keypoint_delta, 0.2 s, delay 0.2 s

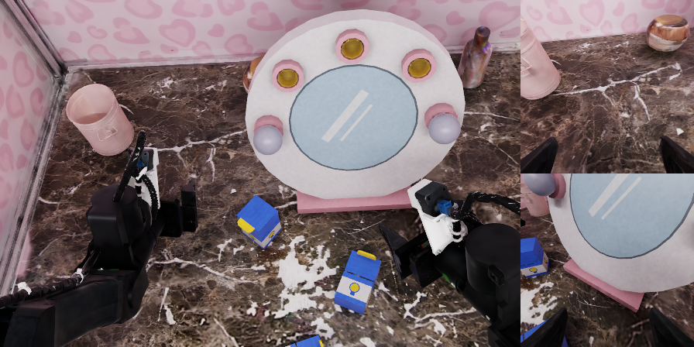R 116 742 318, -47 38 80, 86 -2 51, 77. L -267 782 413, 7 48 87, 99 5 -11, 92. Camera 856, -12 87 47, 99 13 0

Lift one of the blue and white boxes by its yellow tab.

R448494507491512472471516486
